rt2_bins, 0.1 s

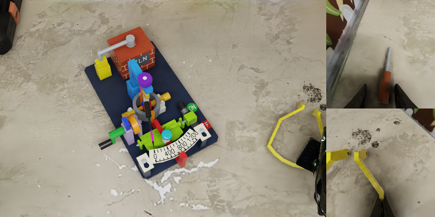R 262 -361 30, 66 -36 -66, -49 -87 -1, 6. L 244 482 17, 77 8 -63, 12 -99 2, 41. Camera 11 17 709, 46 -3 -89, -3 -100 2

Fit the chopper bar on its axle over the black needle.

0 128 128 128 128 128 128 255 129 128 127 128 128 127 145
